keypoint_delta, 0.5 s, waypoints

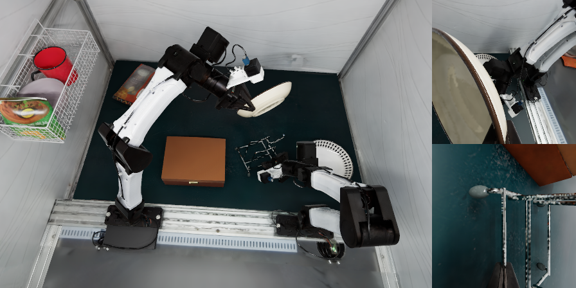R 204 886 373, -65 64 40, -22 -66 72, 3. L 100 541 401, 83 48 -28, -22 -17 -96, 7. Camera 927, 1 89 46, 100 -1 0

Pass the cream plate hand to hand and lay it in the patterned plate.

R463488509537485566550489559 L526514474473563597473536578
